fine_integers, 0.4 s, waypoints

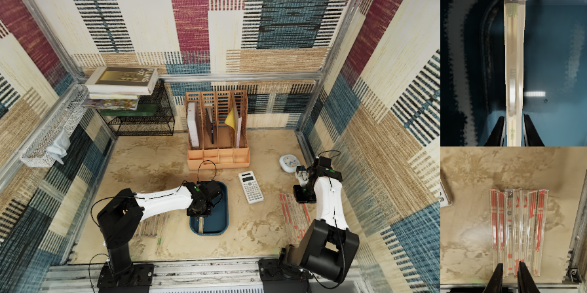R 233 -398 127, 15 1 -99, 0 -100 -1, 18. L 230 25 34, 16 1 -99, -2 -100 -1, 19. Camera -112 -59 915, 63 -1 -77, -3 -100 -1
23259,-39781,12746,-31238,-8,-2401,1839,23022,2542,3419,-31237,340,-2587,1894

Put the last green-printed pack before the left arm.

23256,-39807,12766,-31256,-9,-2414,1789,23137,2832,2425,-31241,358,-2605,1802
